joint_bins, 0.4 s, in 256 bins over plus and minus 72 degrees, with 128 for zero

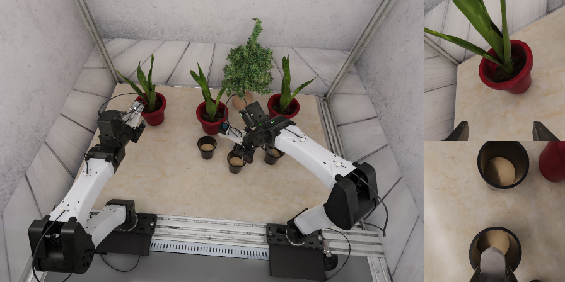R joints 37 85 70 -51 -10 -33, 260 -76 174, 22 38 -90, 94 -34 8, 18. L joints 1 53 35 -8 -1 30, 327 315 227, 91 3 -42, -18 -87 -46, 54. Camera -174 -5 881, 55 3 -84, 7 -100 1

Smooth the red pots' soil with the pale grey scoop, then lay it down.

81 119 103 173 89 143 11 128 128 128 128 128 128 145
